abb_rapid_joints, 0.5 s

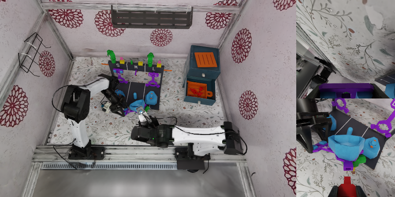R joints 84 74 56 -41 45 41, 149 -24 202, 76 27 -59, 44 -89 15, 23. L joints -20 115 77 -73 42 -102, 238 100 87, -45 -54 -71, 88 -15 -45, 64. Camera -150 -33 972, 48 -1 -88, 0 -100 2
T_ROB_R: MoveAbsJ [83.6,74.1,55.9,-41.4,45.3,41.1], vmax, fine, tool0;
T_ROB_R: g_MoveTo 23.2;
T_ROB_L: MoveAbsJ [-20.1,114.6,77.4,-72.7,42.1,-102.3], vmax, fine, tool0;
T_ROB_L: g_MoveTo 63.6;

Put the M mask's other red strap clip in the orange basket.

T_ROB_R: MoveAbsJ [84.5,72.8,56.8,-42.9,46.4,42.0], vmax, fine, tool0;
T_ROB_R: g_MoveTo 0.0;
T_ROB_L: MoveAbsJ [-19.6,114.7,77.4,-72.5,41.8,-102.9], vmax, fine, tool0;
T_ROB_L: g_MoveTo 22.5;
